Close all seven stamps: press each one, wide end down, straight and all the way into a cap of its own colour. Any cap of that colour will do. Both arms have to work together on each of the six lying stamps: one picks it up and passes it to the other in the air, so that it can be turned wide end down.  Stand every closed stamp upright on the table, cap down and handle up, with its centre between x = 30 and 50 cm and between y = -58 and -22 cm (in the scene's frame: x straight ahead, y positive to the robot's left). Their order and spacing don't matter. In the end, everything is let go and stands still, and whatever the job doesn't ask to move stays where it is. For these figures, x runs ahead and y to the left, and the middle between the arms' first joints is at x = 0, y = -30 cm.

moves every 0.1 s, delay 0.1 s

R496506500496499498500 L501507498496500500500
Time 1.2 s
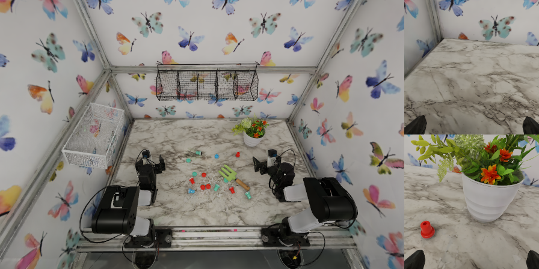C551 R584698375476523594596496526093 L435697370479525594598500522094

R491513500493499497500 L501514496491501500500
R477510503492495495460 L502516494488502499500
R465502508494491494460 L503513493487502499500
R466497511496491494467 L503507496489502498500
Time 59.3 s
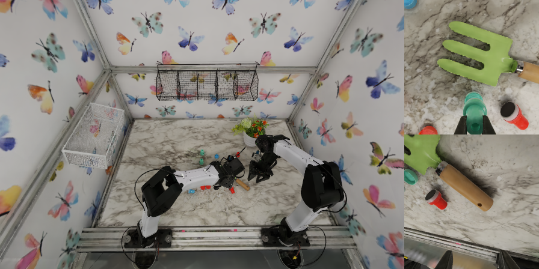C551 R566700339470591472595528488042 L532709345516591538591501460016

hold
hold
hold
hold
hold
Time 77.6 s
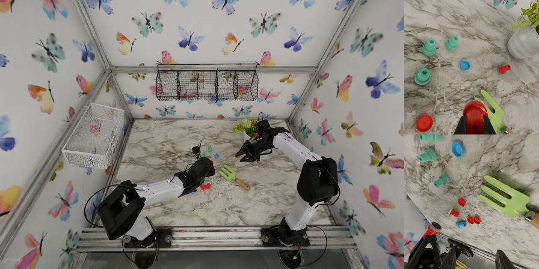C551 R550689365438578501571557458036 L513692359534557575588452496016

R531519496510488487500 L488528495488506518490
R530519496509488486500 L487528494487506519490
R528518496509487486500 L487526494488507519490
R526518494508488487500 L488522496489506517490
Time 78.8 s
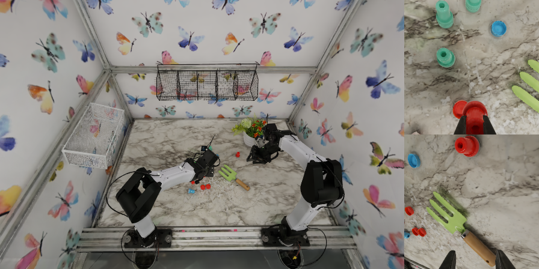C551 R567698366459591507590542489036 L509706359515585551599490488016

R509509495500496496500 L488511493492502512490
R508508494500497497500 L489509494493502510490
R507508494499498497500 L490507495495501508490
R506507494499498498500 L491505496496500506490
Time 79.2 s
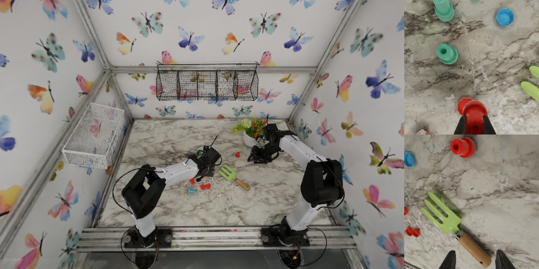C551 R569699366461592507591540492036 L508708359509589545599498485016

R505506495 L490505495497499505490
R505506495 L491504495497499504490
R504505495 L491504496498499504490
R504504496 L492504496498499504490
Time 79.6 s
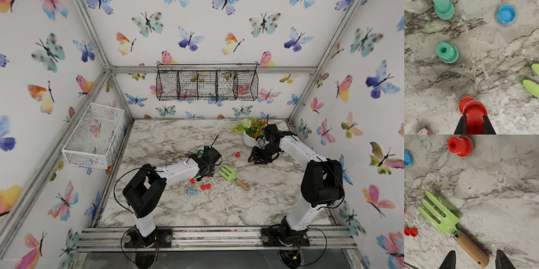C551 R570699365461592506592539492036 L508708358508589544599499484016

R502502497 L493503497498499503490
R501501498 L494503498
L496502500
L498501501
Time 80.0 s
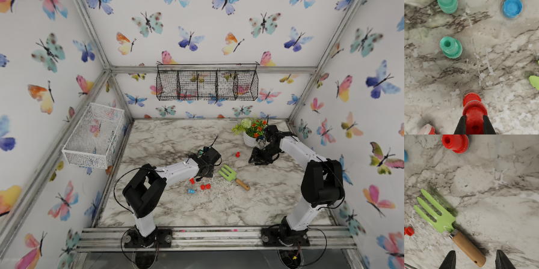C551 R570700365462592506592538493036 L507709357506590542599500485016

hold
hold
hold
hold
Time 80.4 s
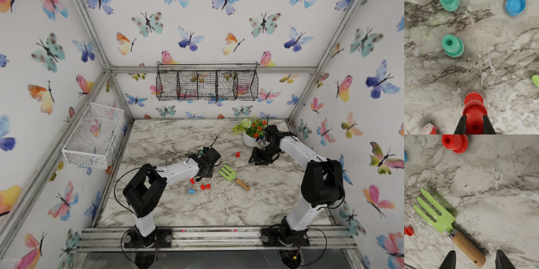C551 R570700365462592506592538493036 L506709357505591542599501485016

R501500501501500499500 L502501503502500499490
R502501503503499497500 L504502504503500498490
R502500504506497495500 L502509502501500499490
R502500506509495494500 L499517499
